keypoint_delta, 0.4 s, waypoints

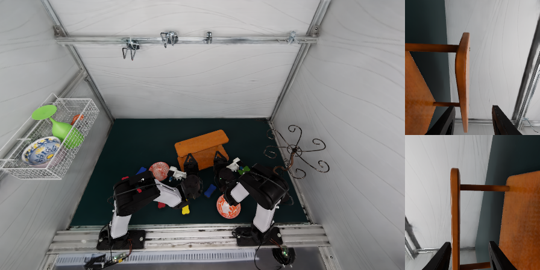R 86 757 492, -13 8 99, 6 100 -7, 43. L -58 722 455, -14 -1 99, -6 -100 -2, 43. Camera 879, 0 76 64, 100 -1 0

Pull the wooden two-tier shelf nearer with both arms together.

R500488515504485495495477504 L506513503506505501500497500
